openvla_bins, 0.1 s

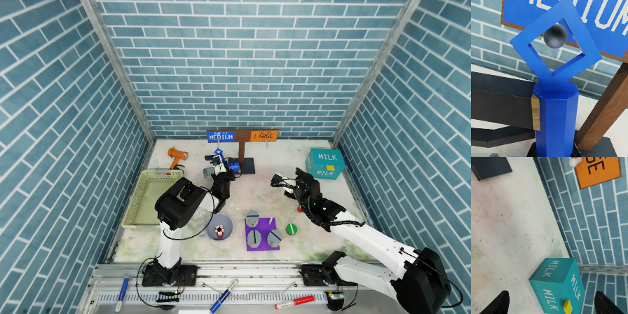R 244 83 812, 0 -43 90, 35 -85 -40, 72. L -58 31 953, -3 -70 72, 96 -22 -17, 23. Camera 883, 1 -64 -77

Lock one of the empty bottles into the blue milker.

128 128 128 128 128 128 195 128 128 128 128 128 128 0
